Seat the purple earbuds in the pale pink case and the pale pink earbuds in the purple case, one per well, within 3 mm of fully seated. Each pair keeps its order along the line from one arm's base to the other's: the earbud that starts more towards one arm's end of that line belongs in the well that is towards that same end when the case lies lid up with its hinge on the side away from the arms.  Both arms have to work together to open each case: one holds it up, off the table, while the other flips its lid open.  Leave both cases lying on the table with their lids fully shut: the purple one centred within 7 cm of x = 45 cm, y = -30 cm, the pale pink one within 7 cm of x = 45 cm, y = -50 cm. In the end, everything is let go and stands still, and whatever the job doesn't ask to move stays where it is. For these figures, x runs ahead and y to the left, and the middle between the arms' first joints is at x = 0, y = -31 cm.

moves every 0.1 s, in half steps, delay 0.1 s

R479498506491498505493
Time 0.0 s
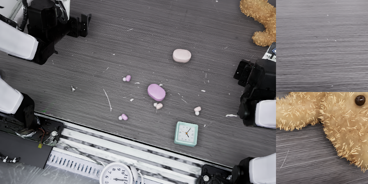C566 R594665344552546571584483449094 L447660395528542586595501469094

R457496511480496510493
R423484523466492519500
R403474531458492525500
R384484524441492532500
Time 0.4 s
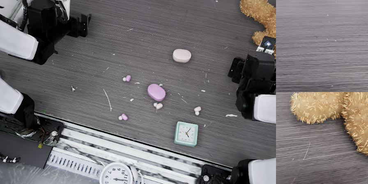C566 R584661350544557570589484457088 L447660395528542586595501469094

R375504506423494536500
R368520492413492537500
R365530480405492539500
R365530470405490537500
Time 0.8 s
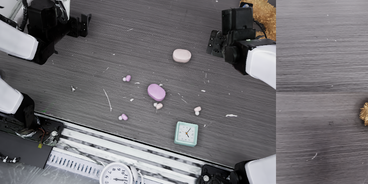C566 R562656360526581552594489469088 L447660395528542586595501469094

R365518468405490539500
R378510462414490534500
R391504458421492530500
R420504449434494522500
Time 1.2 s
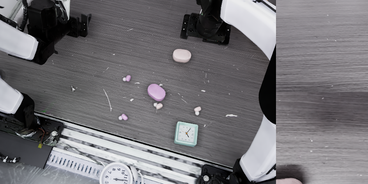C566 R542656365508597522598497479088 L447660395528542586595501469094

R441502449444496517500
R467502447459498510500
R484502453470500505500
R492502461480502502500
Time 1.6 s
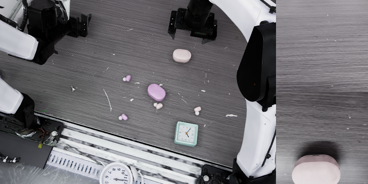C566 R535655363501600505598500481088 L447660395528542586595501469094

R493502471485502500500
R494502479488500502500
R494500481490500501500
R495500485492500500500
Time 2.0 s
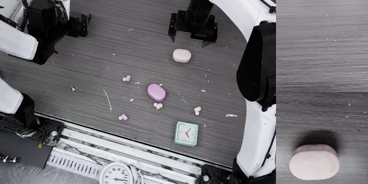C566 R535655361500600502598500481088 L447660395528542586595501469094

R497502490494500500500
R498502494
hold
hold
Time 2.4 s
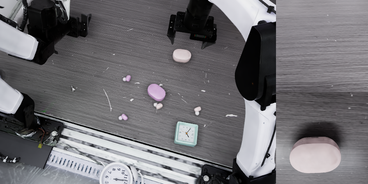C566 R534655359500600498598500481088 L447660395528542586595501469094

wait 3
R497520503
R493540506501496502500
R491556505
R490566503499494502500
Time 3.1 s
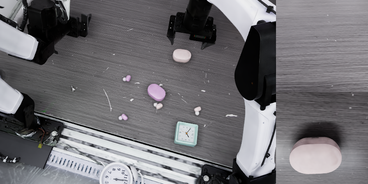C566 R534658359500600499598500481088 L447660395528542586595501469094

R492562502501494504500
R493550504503494503500
R495540506503494503500
R495528506503494503500
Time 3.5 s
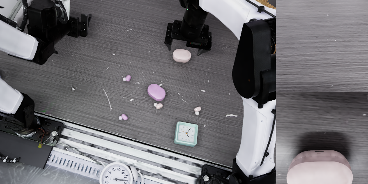C566 R533665359499600498598501482088 L447660395528542586595501469094

R496530501
R499532498
R501534496
R501534496
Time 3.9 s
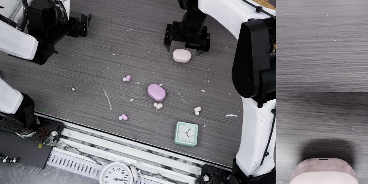C566 R533667360498600499598502482088 L447660395528542586595501469094

R501530496
R501524496
R501520496
R500518494
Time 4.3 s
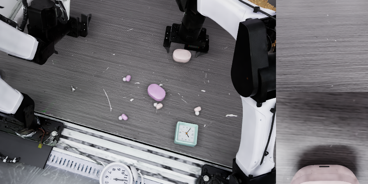C566 R533669360498600499598502482088 L447660395528542586595501469094

R502516493
R502516493
R502514493
R501508498
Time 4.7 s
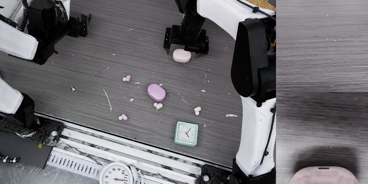C566 R533670360498600498599502484088 L447660395528542586595501469094

hold
hold
hold
R500500500500502500495
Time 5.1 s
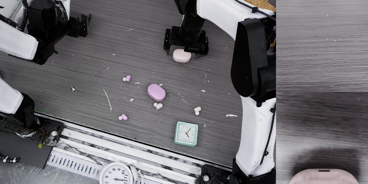C566 R533671360498600499599502485088 L447660395528542586595501469094

R502500499500502500495
R502500499500502500490
R502500499500502500490
R500498500500502500490
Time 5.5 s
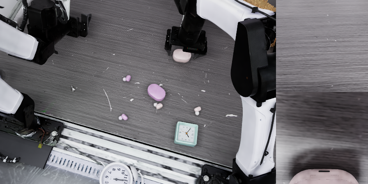C566 R533671359498600498599502485075 L447660395528542586595501469094

R500498500500502500490
R500498500500502500490
R500498500500500500490
R500498500500500500490
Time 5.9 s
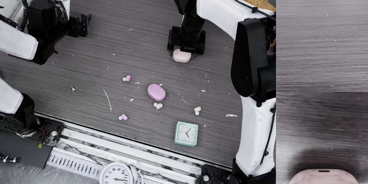C566 R533671359498600498599502485061 L447660395528542586595501469094

R500498500500500500490
R501498502500500500490
R501498502500500500495
R501498502500500500495
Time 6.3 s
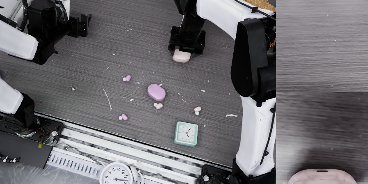C566 R533671359498600498599502485058 L447660395528542586595501469094

R501498502502500499495
R499498502502500499505
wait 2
R501480502500504500500 L517492493504510501483
R501462502501506502500 L531486486509520502483
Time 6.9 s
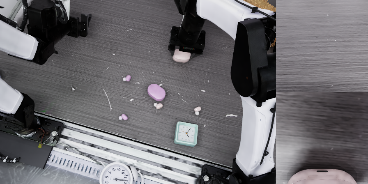C566 R533671359498600498599502484058 L447660395528542586595501469087

R495446506506524507500 L558474472515536502491
R492434507510538512500 L580460461524552503500
R484422509513556517500 L603442454532566503500
R477404513517566522500 L615430451539572503500
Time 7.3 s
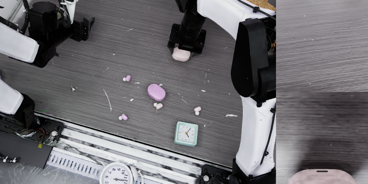C566 R531668360495600500595505471058 L456658390544539581587503451078

R470398517520572523500 L621428445542578502500
R467400521520576525500 L624428440542580502500
R465404521520578525500 L622426440544580501500
R459404523523578527500 L623422442544582501500
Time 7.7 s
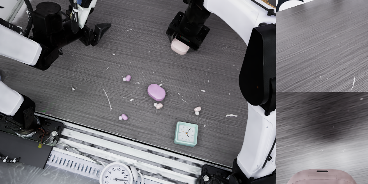C566 R528657362488599509578514439058 L473651381571529564563513424078

R458402527525578526500 L623418444546582499500
R459400529525578526500 L620428441544580499500
R463402530525578526500 L605450441534574502500
R466400531526578525500 L591466443529566506500
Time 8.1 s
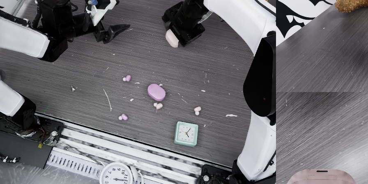C566 R522649363484597519550525417058 L491639374591517537531531410078

R472402533528570523500 L566478455521550506500
R477402534527564521500 L549488462514540506500
R485412534526550517500 L528500475507526504500
R490420530525540513500 L516506485503516503500
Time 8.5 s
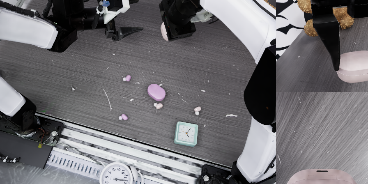C566 R517642366484594529520532407058 L499635370597516519512540409078

R497434524521526508500 L510508491501510502500
R498438520521516506500 L508504493501506502500
R498440520520508504500 L507504496
R499444517520504502500 L507502496
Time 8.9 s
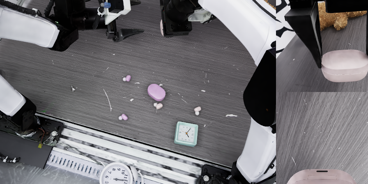C566 R517641367486594531510533406058 L500636369597516517510540409078

R497444518520502502500 L506502498
R497444518520502502500 L504500499
R498448515518502503500
R499464511513500502500
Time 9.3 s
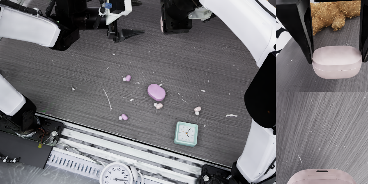C566 R517635368486592537509538408058 L500636369597517516508540409078

R500486506
R499504504
R499510502
R498512501
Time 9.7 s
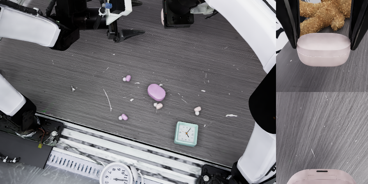C566 R517632369485590541508542410058 L500636368597517516508540409078

R498510501
R498510501
R500510500
R500510500
R500510500
R500510500
R500510500
R500508500
R500506500
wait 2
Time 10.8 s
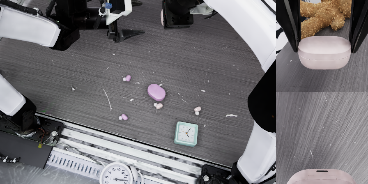C566 R517633369485591540509541409058 L500636368597517516508540409078

hold
L517500501
L532500501
L551502503
L553504511501496498500
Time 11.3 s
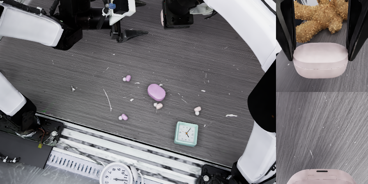C566 R517633369485591540509541409058 L505636367598517513505541409078

L548502515501494498500
L539500518501492498500
L531494520503490495500
L527492519503492495500
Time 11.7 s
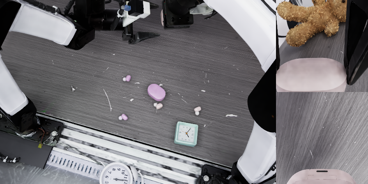C566 R517633369485591540509541409058 L513638368598517512504540409078

L522494516501492496500
L519494515501492498500
L512492513503494497500
L512494513501494498500
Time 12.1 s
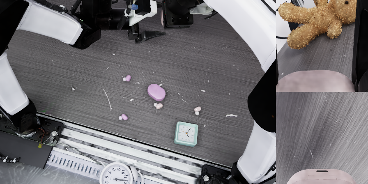C566 R517633369485591540509541409058 L516638368598517513505541409078

L512500513501494498500
L516500512501494498500
L512500511
L505494511501494496500
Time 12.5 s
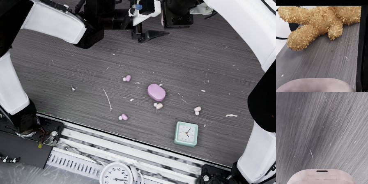C566 R517633369485591540509541409058 L519639369598517513505541409078

L502492512501494496500
L499492511501494496500
L499492511503496497500
L499492511503496497500
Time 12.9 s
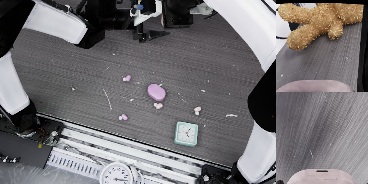C566 R517633369485591540509541409058 L519638369598517514506540409078

L500494508
L500496508
L500498506
L499498504
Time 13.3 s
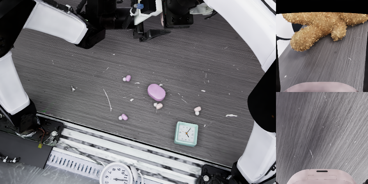C566 R517633369485591540509541409058 L519638370598516515508541409078

hold
hold
hold
L499500498500500500460
L499500498498500501460
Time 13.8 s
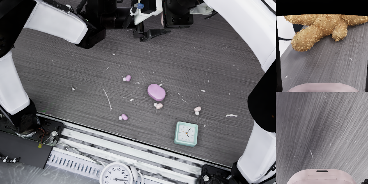C566 R517633369485590540509542409058 L519638370598516515507541409065

L499500498500500500460
L500500500500500500460
L500500500500500500460
hold
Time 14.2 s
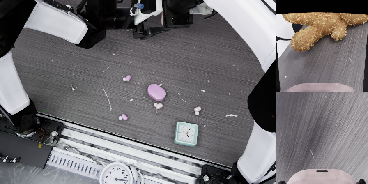C566 R517633369485590540509542409058 L519638370598516515507541409066

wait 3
L500500500500500500514
L500500500500500500513
L498500501500500500512
hold
